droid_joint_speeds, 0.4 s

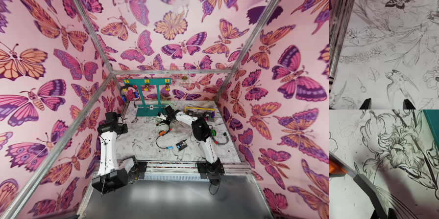R joints 38 131 103 -35 -16 -31, 397 70 43, 16 50 -85, 95 -30 1, 10. L joints 19 62 68 -73 1 4, 217 378 216, 40 11 -91, 26 -96 0, 33. Camera -107 35 872, 63 3 -78, 2 -100 -2

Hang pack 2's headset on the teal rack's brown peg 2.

[0.02, 0.12, 0.06, 0.04, -0.02, -0.04, 1.00, 0.00, 0.00, 0.00, 0.00, 0.00, 0.00, 0.63]
